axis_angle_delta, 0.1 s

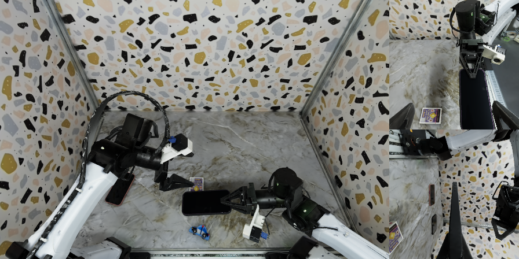R 126 -42 246, 1 98 -18, 1 18 98, 8. L 181 69 350, 0 -89 -45, -100 0 1, 91. Camera -138 62 889, 65 -1 -76, 0 -100 1

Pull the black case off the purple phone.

right rotation: -0.01 0.98 -0.17 0.1; gripper: 0.0
left position: -2.7 -0.1 -3.5; rotation: -0.42 -0.27 -0.87 0.3; gripper: 9.2
